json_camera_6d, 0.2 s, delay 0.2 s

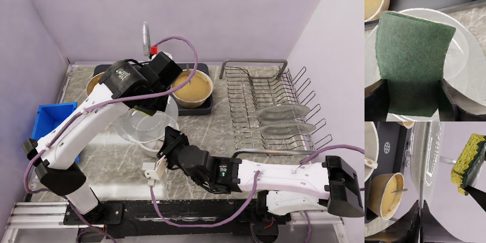R -50 31 675, -70 -46 55, -18 -63 -76, 4. L -102 -69 666, -9 -22 97, 96 23 14, 53. Camera 860, 2 -51 -86
{"right": {"position": [-0.050, 0.031, 0.675], "rotation": [-0.694, 0.625, -0.357, -0.178, -0.630, -0.756], "gripper": 0.004}, "left": {"position": [-0.102, -0.069, 0.666], "rotation": [0.256, -0.948, -0.190, 0.962, 0.232, 0.142], "gripper": 0.053}}

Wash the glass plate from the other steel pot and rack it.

{"right": {"position": [-0.053, 0.025, 0.666], "rotation": [-0.694, 0.608, -0.385, -0.122, -0.626, -0.770], "gripper": 0.000}, "left": {"position": [-0.102, -0.069, 0.665], "rotation": [0.255, -0.948, -0.191, 0.963, 0.231, 0.140], "gripper": 0.030}}
